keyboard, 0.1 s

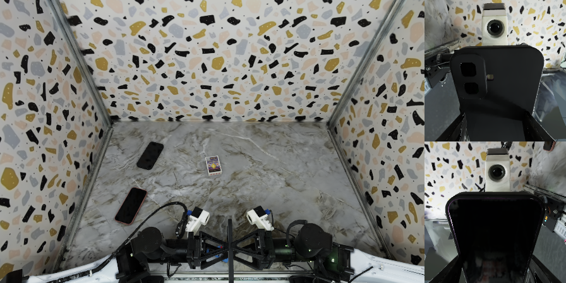R 69 639 183, -100 4 -1, 4 100 -1, 74. L 38 644 184, 100 -5 -1, -5 -100 0, 59. Camera 889, 1 76 65, 100 -1 0

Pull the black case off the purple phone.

R> d1 f1 x18 L> a1
